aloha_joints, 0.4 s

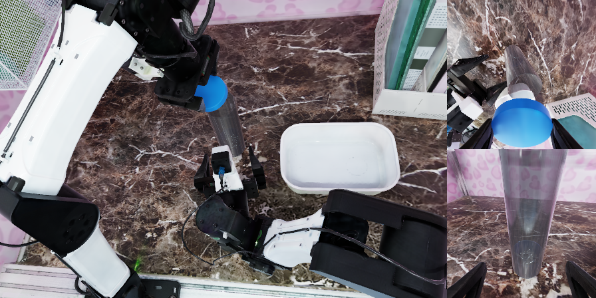R joints 73 127 61 49 62 14, 279 111 80, 98 17 -14, 17 -98 2, 89. L joints -28 105 121 -92 3 -101, 324 128 255, 17 -16 -97, 94 -26 21, 63. Camera -4 -2 710, 42 17 -89, 7 -98 -16
[-0.488, 1.836, 2.108, -1.601, 0.056, -1.771, 0.68, 1.278, 2.213, 1.057, 0.853, 1.091, 0.248, 0.96]

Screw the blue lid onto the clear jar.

[-0.487, 1.836, 2.109, -1.601, 0.057, -1.772, 0.24, 1.283, 2.228, 1.052, 0.873, 1.123, 0.250, 0.97]
